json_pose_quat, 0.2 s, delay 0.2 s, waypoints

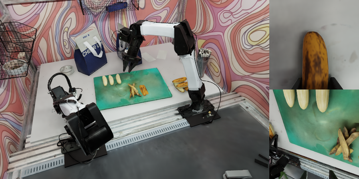R 280 2 150, -19 41 -89, -9 -91 -40, 30. L 184 318 14, 57 -11 -81, -19 -98 0, 39. Camera -475 210 709, 70 -23 -67, -32 -95 -1
{"right": {"position": [0.280, 0.002, 0.150], "rotation": [0.206, -0.973, 0.024, 0.105], "gripper": 0.030}, "left": {"position": [0.184, 0.318, 0.014], "rotation": [0.030, 0.948, -0.088, 0.304], "gripper": 0.039}}

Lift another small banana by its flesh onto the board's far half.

{"right": {"position": [0.281, 0.003, 0.151], "rotation": [0.206, -0.973, 0.024, 0.104], "gripper": 0.031}, "left": {"position": [0.188, 0.319, 0.016], "rotation": [0.029, 0.946, -0.091, 0.309], "gripper": 0.040}}
